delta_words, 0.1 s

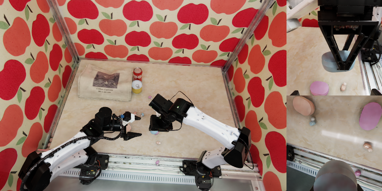R 74 792 310, -33 94 -1, 94 33 6, 41. L -6 786 320, 98 21 5, 5 -3 -100, 79. Camera 974, 2 84 54, 100 -2 0

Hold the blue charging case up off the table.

R left 5 up 9 away 7 tipaway 2 cw 1 tipleft 2 close 7 L right 0 tipaway 0 open 1
